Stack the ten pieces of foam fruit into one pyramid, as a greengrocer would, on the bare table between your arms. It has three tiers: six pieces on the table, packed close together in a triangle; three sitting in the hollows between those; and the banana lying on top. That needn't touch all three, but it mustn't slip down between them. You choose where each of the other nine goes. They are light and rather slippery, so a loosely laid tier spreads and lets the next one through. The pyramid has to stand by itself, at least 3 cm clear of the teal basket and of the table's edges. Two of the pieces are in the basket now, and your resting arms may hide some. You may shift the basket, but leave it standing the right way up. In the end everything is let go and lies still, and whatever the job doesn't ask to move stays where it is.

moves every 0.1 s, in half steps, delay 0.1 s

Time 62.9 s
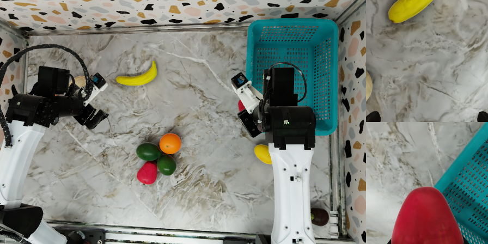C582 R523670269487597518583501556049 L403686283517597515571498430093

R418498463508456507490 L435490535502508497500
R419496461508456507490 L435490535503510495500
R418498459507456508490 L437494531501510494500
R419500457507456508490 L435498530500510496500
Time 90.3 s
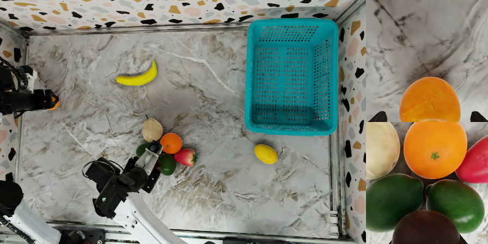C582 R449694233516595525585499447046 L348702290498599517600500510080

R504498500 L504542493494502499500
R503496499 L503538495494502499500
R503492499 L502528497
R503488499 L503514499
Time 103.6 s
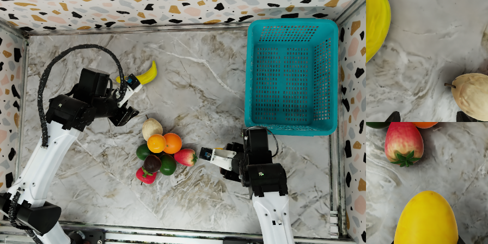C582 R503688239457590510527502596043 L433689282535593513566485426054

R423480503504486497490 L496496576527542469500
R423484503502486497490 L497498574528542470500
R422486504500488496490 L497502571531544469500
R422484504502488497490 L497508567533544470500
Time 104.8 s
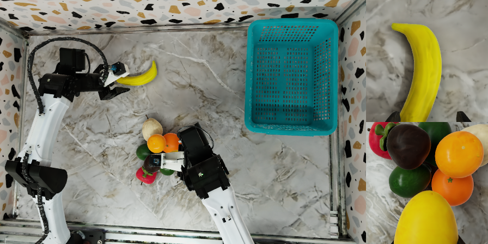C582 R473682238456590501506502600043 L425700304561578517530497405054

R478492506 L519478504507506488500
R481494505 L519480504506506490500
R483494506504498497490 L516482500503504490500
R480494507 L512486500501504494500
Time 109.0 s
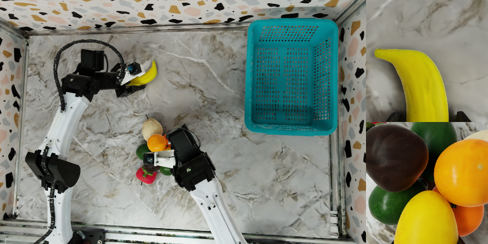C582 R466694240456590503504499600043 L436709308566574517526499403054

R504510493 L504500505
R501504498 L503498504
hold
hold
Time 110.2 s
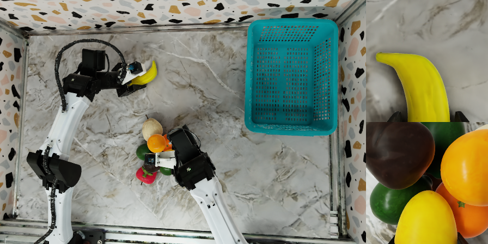C582 R467696239457590501504501600054 L437709308566573518527499404049

L498500499500500500486
L498502499499500502486
L498502499499500502486
L498502499499500502486
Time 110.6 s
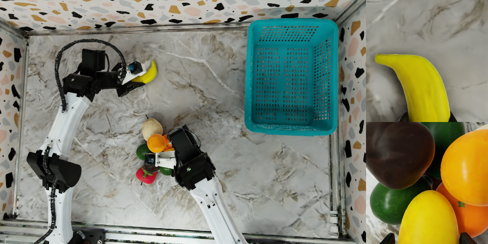C582 R467696239457590501504501600060 L437709308566573518527500404031

L498500499500500500486
L499500497500500500493
L499500497498500499493
R509482500 L499480497498500499493
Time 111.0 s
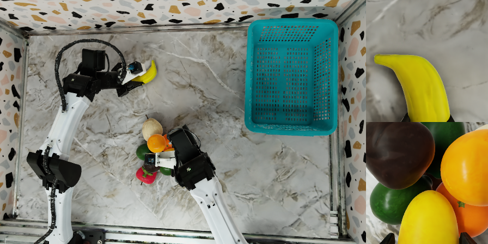C582 R467696239457590501504501600060 L437709308565574518527500404029

R516464500 L499460497
R529444502 L504438484
R536426509 L508428470
R549416516508504498500 L511430444497504501490
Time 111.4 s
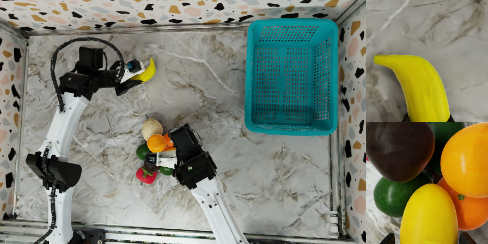C582 R468695238458591499505503600060 L437705309566573519527501404029

R554414519513510493500 L518404439505508498490
R559422522517520486500 L526386437516512495490
R567432528518526480500 L532388440523514492490
R572442536517532478500 L529406436523516492490
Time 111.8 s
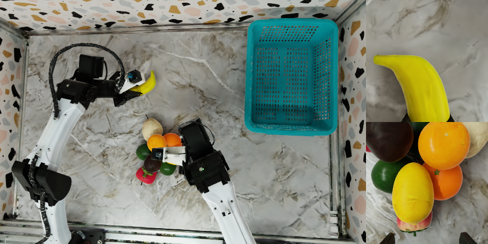C582 R476684243461592506511498599060 L438701296564576510524493403028

R577444543518536476500 L529422436522516494490
R578446546518540476500 L528430433520518493490
R578446546519540474500 L530430430518518492490
R569446541517536478500 L530426430519520490490
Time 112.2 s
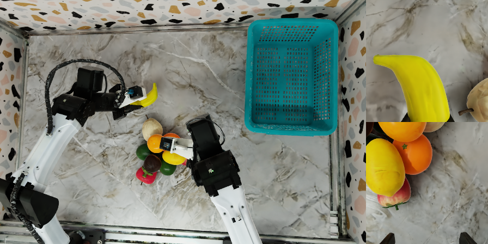C582 R486679249473595517527490596060 L441695283565576508518496402028

R562450537516532479500 L529426427519520490490
R552458529514526483500 L530426425519522490490
R546466524512522484500 L530430423518522489490
R533476514509516489500 L531432421516524488490
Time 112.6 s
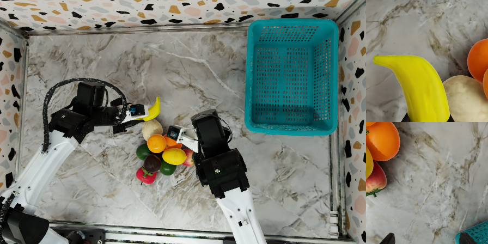C582 R493674254483595525538483591060 L443690273565576506511499401028

R524480511507512492500 L530434418513524489490
R517484507506508494500 L529436415513524489490
R512484507505506496500 L528438413511526488490
R511484509506504497500 L526442413511526488490
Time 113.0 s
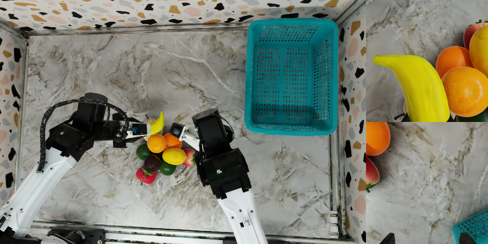C582 R496673255488596527541480589060 L447684260566575502500503400028

R509484508506504497500 L522446423509524489490
R508488507505504498500 L518452432506520490490
R504488505 L512462450503514490490
R503490504 L510466453503512490490
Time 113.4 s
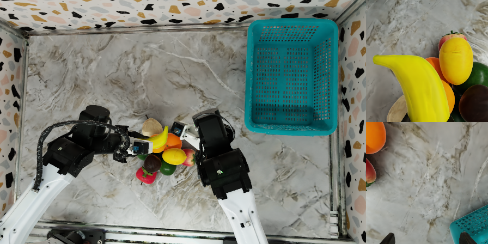C582 R497672256490595528543479588060 L450679250568574499491507401028

R501490503 L508468457502512492490
R500492500 L511468456502514492490
R500492500 L511466460503512490490
R500494500 L509468459502512492490
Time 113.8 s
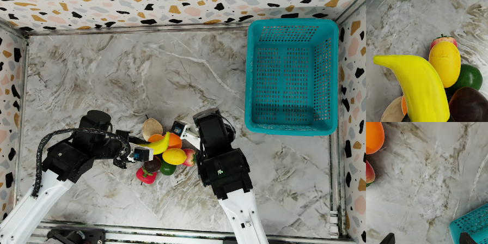C582 R497672256490595528543478588060 L451678246568573497487508401028

R500494500 L508468461502512492490
L510468462502512492490
L507468463502510492490
L505470466500508491490
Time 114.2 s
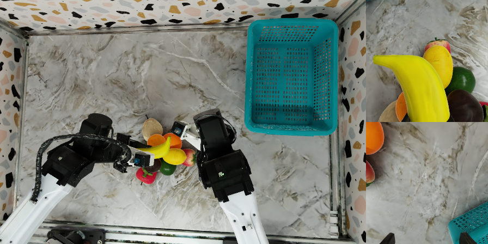C582 R497671256489595529543478587060 L452677244568573495484508402028

L504472472500508491490
L504476477500506491490
L503476479500506491490
L503476479500506491490
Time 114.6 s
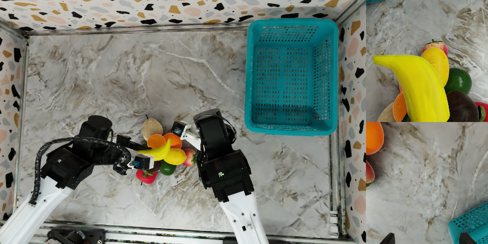C582 R497671256489595530543478587060 L452677242568573495483509402028

L505474480500506491490
L504478484502506492490
L504486489500504496490
L502498492
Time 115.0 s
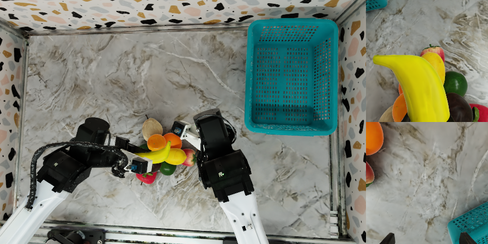C582 R497671256489595530543477587060 L452674241570571494482510402028

L500504496
L498504499
hold
hold
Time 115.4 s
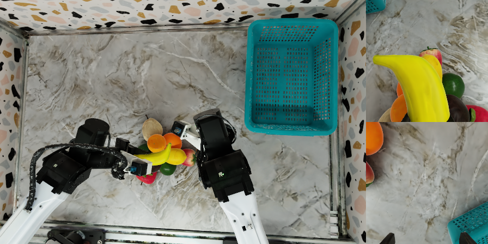C582 R497671256489595530543477587060 L453673240571570493481510402028

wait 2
L519516499499502502490
L538530494
L546544491499504502490
L544556499
L532558509497496505490
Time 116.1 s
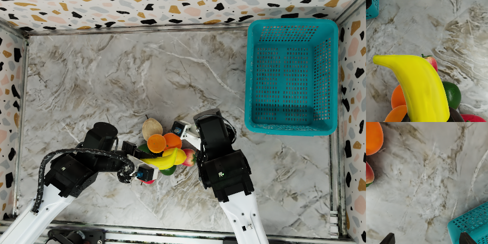C582 R497671256489595530543477587060 L458675236571570490476510403028

L521552516498494503490
L514546519500494504490
L508544518500494504490
L506542517500494504490
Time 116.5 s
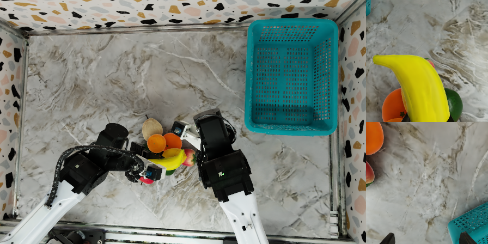C582 R497671256489595530543478587060 L461680236570570488476508403028

L506536515502494505490
L504536514502494505490
L504536514502494505490
L501540514500494504490
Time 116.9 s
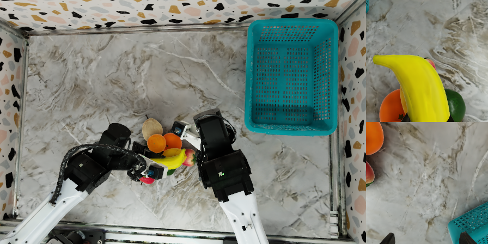C582 R497671256489595530543478587060 L461683236570570488476508403028

L501540514500494504490
L501534514500494504490
L501528514500494504490
L503524515500494504490
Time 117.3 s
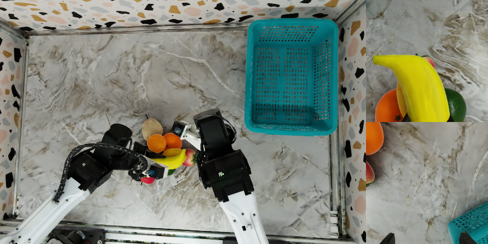C582 R497671256489595530543478587060 L461685236570570488476508403028

L501524514500494504490
L501524514500494504490
L500520512500494504490
L500512509
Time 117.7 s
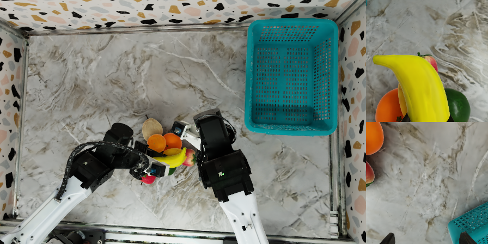C582 R497671256489595530543478587060 L461687237570570489477508403028

L498506503
L499504502
hold
hold
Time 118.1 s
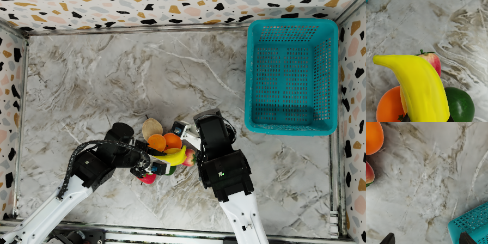C582 R497671256489595530543478587060 L461688238570571491479508403028

hold
hold
L499500497500502500514
L499500497500502500512
L499500497500502500509
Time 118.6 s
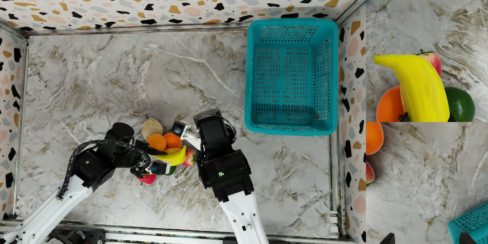C582 R497671256489595530543478587060 L461688238570571491479508403035

hold
hold
hold
L499480497
L498460499
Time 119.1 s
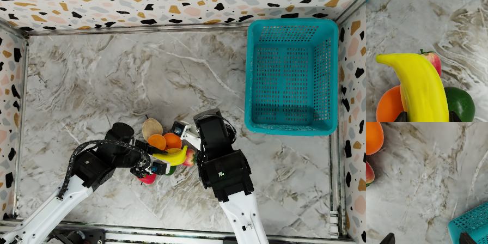C582 R497671256489595530543478587060 L461688238569571491479508403039

L493434501
L489410508
L474398510504500497540
L463392509504502497540
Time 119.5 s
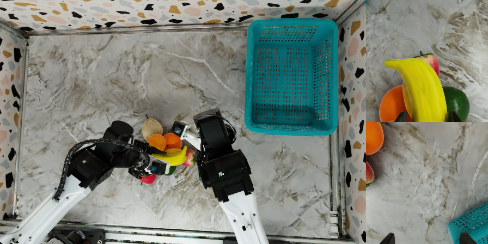C582 R497671256489595530543478587060 L461683238568573489478505403049

L448390510505500496535
L442392509503500495515
L456418496503502495508
L476440489501504494500
